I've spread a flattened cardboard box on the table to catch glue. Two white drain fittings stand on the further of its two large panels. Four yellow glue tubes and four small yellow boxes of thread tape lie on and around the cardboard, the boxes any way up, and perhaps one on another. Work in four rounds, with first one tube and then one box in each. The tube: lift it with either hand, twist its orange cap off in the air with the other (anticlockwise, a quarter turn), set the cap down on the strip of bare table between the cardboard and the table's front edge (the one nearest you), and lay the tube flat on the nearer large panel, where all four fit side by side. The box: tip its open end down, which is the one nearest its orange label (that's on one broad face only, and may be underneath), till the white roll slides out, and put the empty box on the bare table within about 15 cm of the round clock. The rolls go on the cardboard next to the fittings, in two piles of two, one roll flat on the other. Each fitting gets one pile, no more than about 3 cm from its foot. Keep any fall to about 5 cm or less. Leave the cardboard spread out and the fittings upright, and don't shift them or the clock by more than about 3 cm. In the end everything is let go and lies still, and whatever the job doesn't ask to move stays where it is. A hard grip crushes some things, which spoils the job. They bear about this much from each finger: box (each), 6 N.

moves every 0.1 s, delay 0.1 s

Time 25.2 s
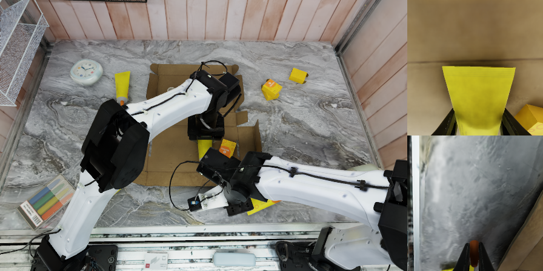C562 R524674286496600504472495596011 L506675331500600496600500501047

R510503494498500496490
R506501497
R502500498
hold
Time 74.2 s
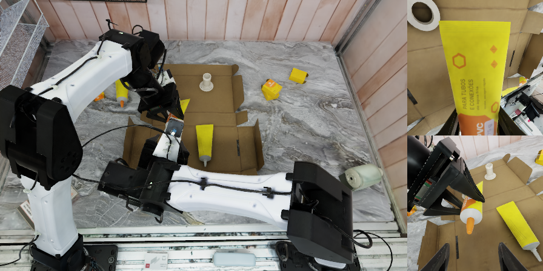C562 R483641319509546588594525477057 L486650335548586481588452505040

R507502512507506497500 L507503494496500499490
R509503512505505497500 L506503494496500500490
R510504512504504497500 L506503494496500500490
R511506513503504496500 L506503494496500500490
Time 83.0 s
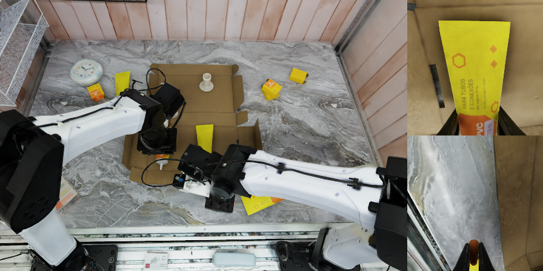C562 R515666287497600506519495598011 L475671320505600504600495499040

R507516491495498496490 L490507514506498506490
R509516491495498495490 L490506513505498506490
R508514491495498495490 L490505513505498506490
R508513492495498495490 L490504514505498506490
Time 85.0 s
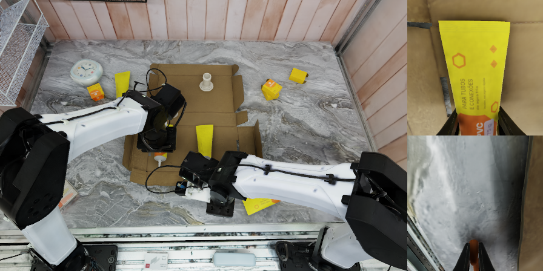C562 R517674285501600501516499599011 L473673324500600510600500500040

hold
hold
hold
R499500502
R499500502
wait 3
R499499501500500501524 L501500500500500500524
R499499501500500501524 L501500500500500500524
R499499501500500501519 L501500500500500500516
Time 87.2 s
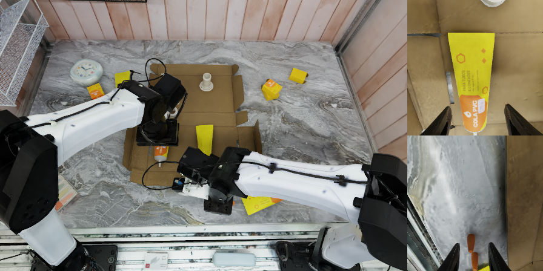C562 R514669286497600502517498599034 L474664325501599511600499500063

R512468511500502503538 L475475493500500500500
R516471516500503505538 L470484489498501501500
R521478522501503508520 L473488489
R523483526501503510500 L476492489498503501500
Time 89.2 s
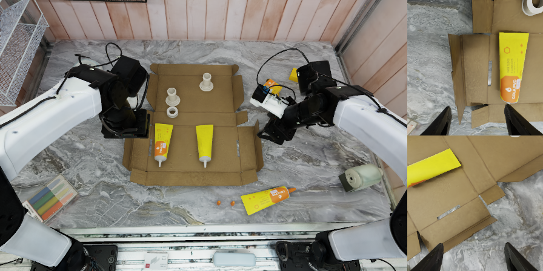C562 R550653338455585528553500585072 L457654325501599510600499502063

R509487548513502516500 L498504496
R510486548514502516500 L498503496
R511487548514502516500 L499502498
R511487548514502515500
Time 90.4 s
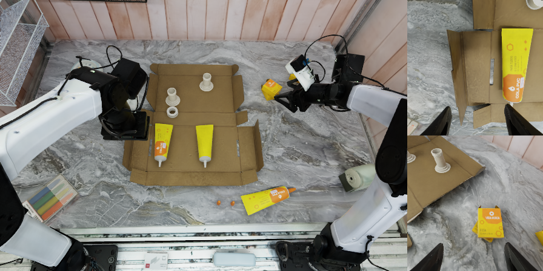C562 R567657371440559554568500574072 L456655324500600509600500500063

R499491523509500506500
R499492520508500506500
R498491518507499505500
R498492517507499505500
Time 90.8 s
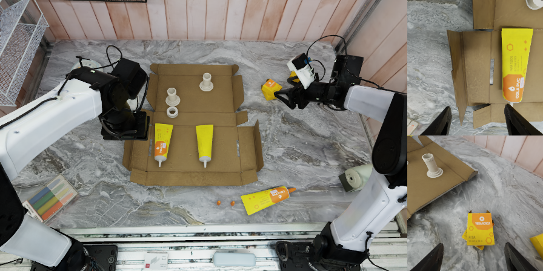C562 R568658375439555557569500573072 L456655324500600509600500500063

R498493516506499504500
R497494514506499504500
R497495513505499503500
R496496512505499503500
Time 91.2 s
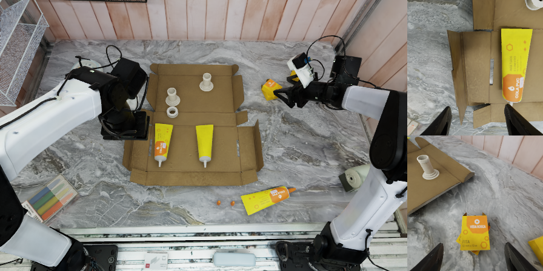C562 R568660377439554559569500572072 L456655324500600509600500500063

R496496509504499503500
R496497506504499503500
R496497503503499503500
R496500500502498503500
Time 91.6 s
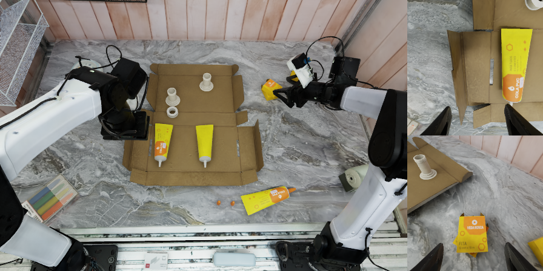C562 R568660378439553559570500572072 L456655324500600509600500500063

R496501499501498503500
R496501499501498503500
R495501499501498503500
R495502499501498503500
R495502499501498503500
R496502499501498503500
R496501499
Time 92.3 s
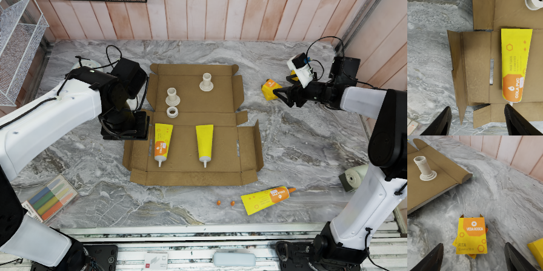C562 R568660378438552559569500572072 L456655324500600509600500500063

R497500499
R498498500
hold
hold
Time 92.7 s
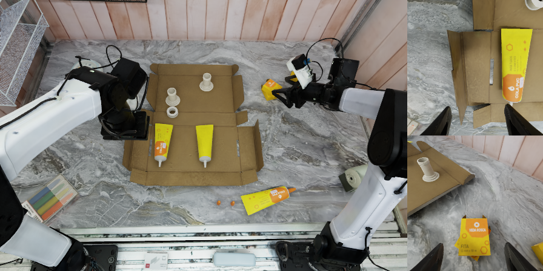C562 R567660378437550559569501573072 L456655324500600509600500500063

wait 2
R499503501
R498506503
R497510504
R495513505
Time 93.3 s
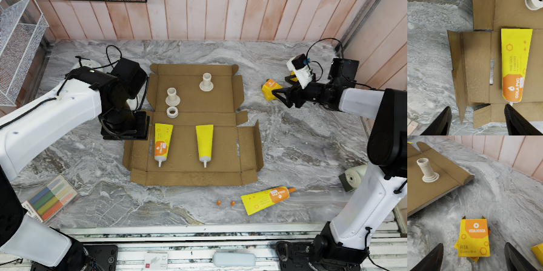C562 R567661378437550559569501573072 L456655324500600509600500500063

R494512505
R493510506
R494507506
R495507506
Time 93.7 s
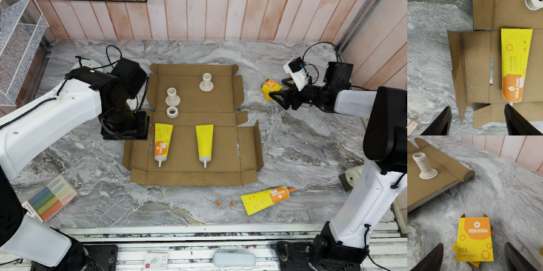C562 R566665379436550559568502573072 L456655324500600509600500500063

R496506506
R496506507
R496506507
R496505507
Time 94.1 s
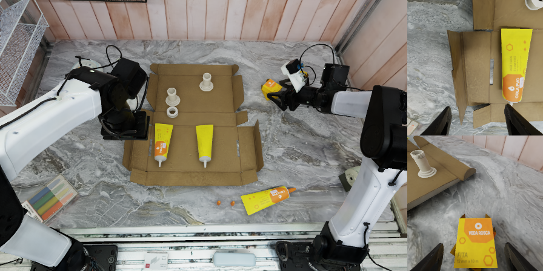C562 R565667379436550558568502573072 L456655324500600509600500500063

R497502506501500498490
R498499506502500498490
R499498506502501497478
R499498506502501497483
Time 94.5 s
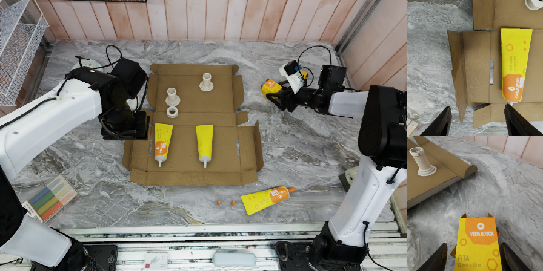C562 R564669379435550558568503573055 L456655324500600509600500500063

R499498506502501498491
R500498506
R500498506
R501498505
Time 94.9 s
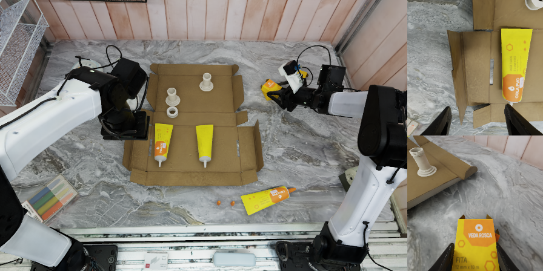C562 R563669380436550558568502573046 L456655324500600509600500500063

R501498504
R501499503
R501499502
hold
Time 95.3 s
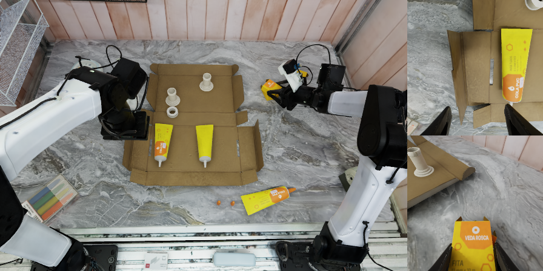C562 R564668381437550559568500573046 L456655324500600509600500500063

hold
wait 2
R500500500500500500495
R500500500500499500495
hold
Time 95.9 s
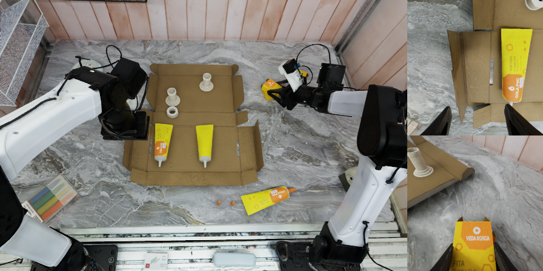C562 R564668381437550559568500573043 L456655324500600509600500500063

hold
hold
R500500498
R500500498
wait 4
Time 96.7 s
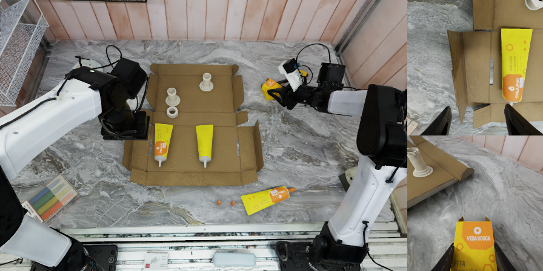C562 R564668381437550559568500573042 L456655324500600509600500500063

hold
hold
hold
hold
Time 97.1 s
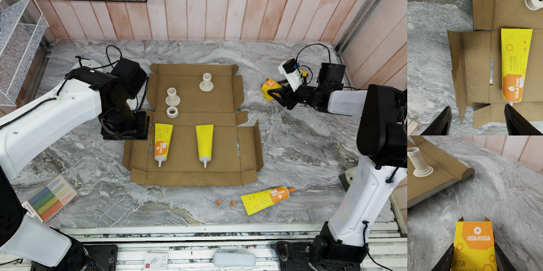C562 R564668381436550559568500573042 L456655324500600509600500500063

R499493498501500501500
R499486497503500503500
R497478497505501505500
R495469496508502508500
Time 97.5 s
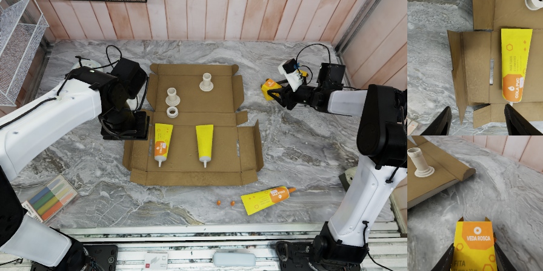C562 R563668381435549558567501574042 L456655324500600509600500500063

R489461497510507509500
R485453499512512509500
R478452501512518506500
R472455504511522504500
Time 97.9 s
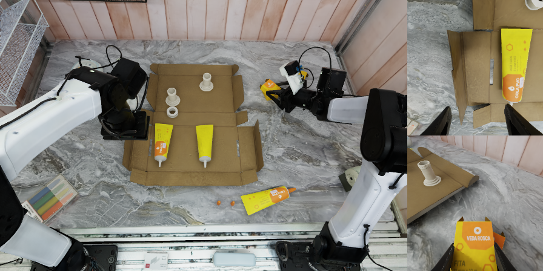C562 R559663377437543564572504569042 L456655324500600509600500500063

R473461505510526503500
R478466506509529503500
R485471507508531503500
R488471507508532503500
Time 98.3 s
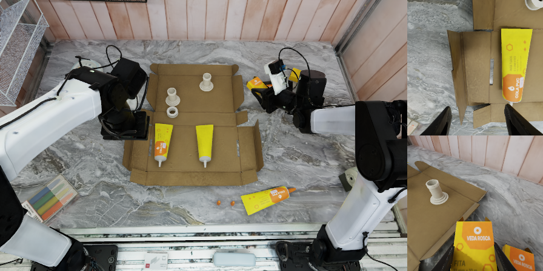C562 R546659375449543575583503556042 L456655324500600509600500500063

R489471507509532503500
R490471506509532503500
R490477505509533503500
R491483505508533503500
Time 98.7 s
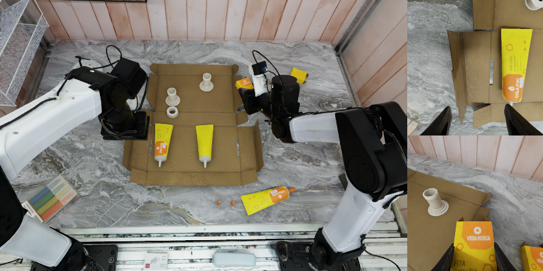C562 R537659374465544583592500539042 L456655324500600509600500500063

R491484504508533503500
R492486505508533504500
R490488505508534504500
R490492503508535504500
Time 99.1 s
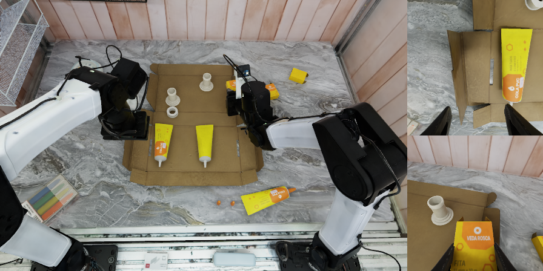C562 R528659372487542590599498516042 L456655324500600509600500500063

R489496500507535503500
R490500498507535503500
R495502497506533502500
R500504496506530502500
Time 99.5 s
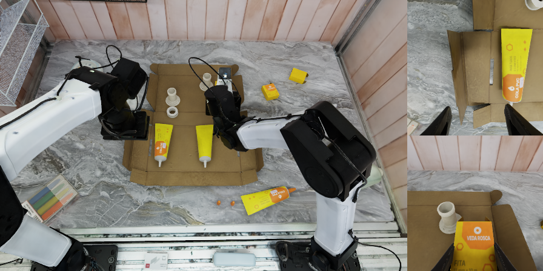C562 R517661372508540591600497492042 L456655324500600509600500500063

R506505496505526502500
R507506496505522502500
R508505497504518502500
R506504497503515502500
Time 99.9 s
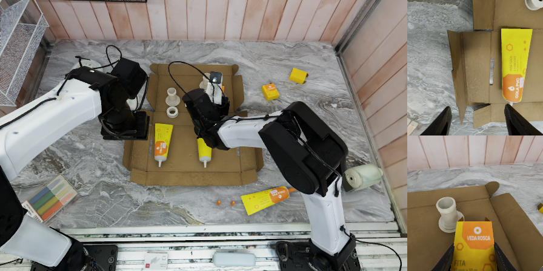C562 R516665371522541589597497477042 L456655324500600509600500500063

R506502498502513502500
R505502498501511502500
R506502498500509502500
R506503498498508502500
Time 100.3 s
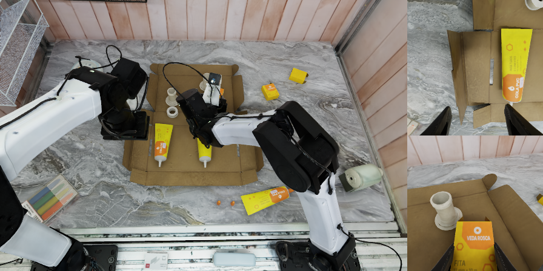C562 R516667371526544586596498471042 L456655324500600509600500500063

R506504498496507503500
R504505499494506504500
R505504500494505504500
R505503499495504503500
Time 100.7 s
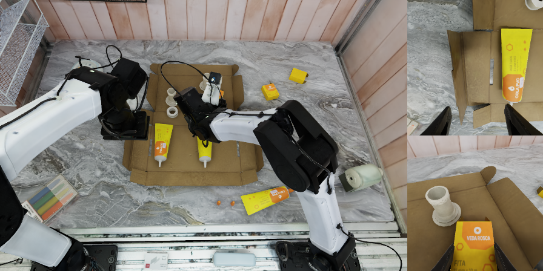C562 R515669370527551582595498470042 L456655324500600509600500500063

R505502501498504502500
R505500502501505502500
R503497504504505502500
R503496504505505502500
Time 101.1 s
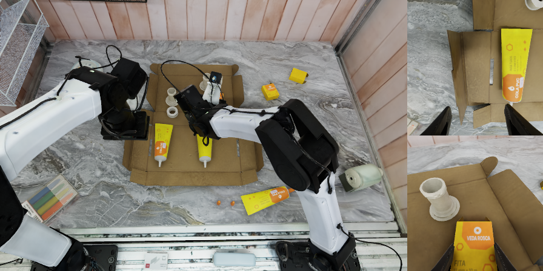C562 R515670370526556579595498470042 L456655324500600509600500500063

R503496504505504501500
R503496504505504501500
R503496504505504501500
R503495504504504501500
R504495504504504501500
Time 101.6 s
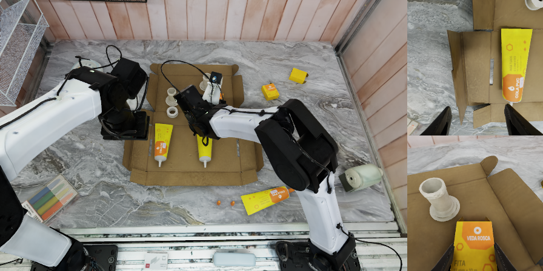C562 R515671370526555579595499469042 L456655324500600509600500500063

R503494503504503500500
R502495503503502500500
R501496502
hold
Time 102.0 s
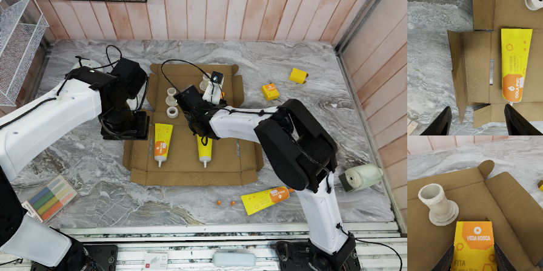C562 R516669371528553580594501466042 L456655324500600509600500500063

hold
hold
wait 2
R500498500496500501500
R499495500493500503500
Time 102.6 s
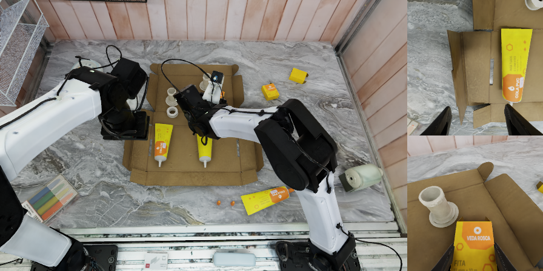C562 R516669371529553580594501466042 L456655324500600509600500500063

R499497499488499504500
R500503496484498504500
R500508492481497504500
R500511490480497504500
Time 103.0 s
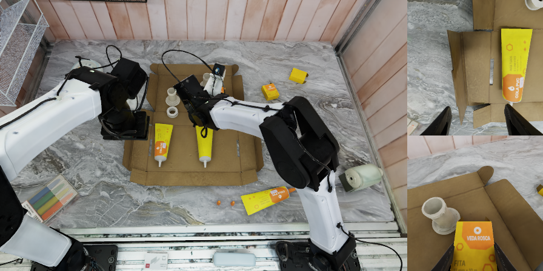C562 R516666373528558576593502464042 L456655324500600509600500500063

R499512489479497504500
R499512489478497505500
R500513488477497505500
R501513487477497504500
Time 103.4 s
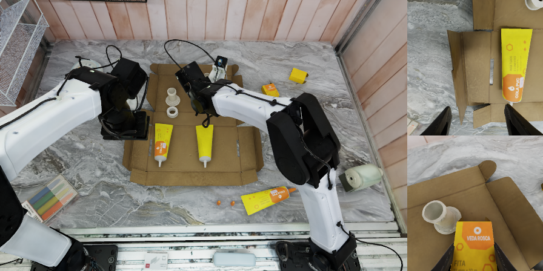C562 R516665374524571567593503464042 L456655324500600509600500500063

R501512486476497504500
R500512485476496504500
R500512484476496504500
R501512483477497504500
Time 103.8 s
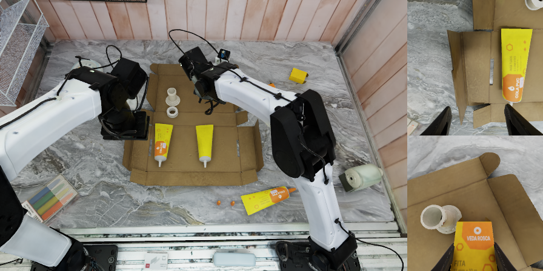C562 R516664376519581555593502464042 L456655324500600509600500500063

R500507480482497503500
R499502476486497503500
R498500472490497502500
R494495471492498502500
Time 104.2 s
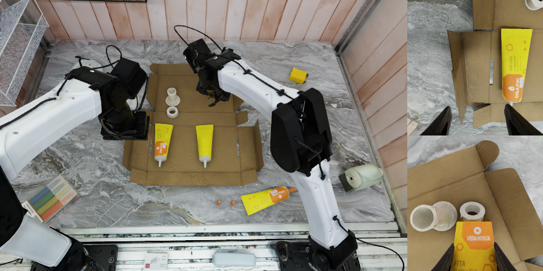C562 R518665375518586547593501464042 L456655324500600509600500500063

R493490469494498502500
R491483469496498502500
R491473473497497503500
R493465478498498504500
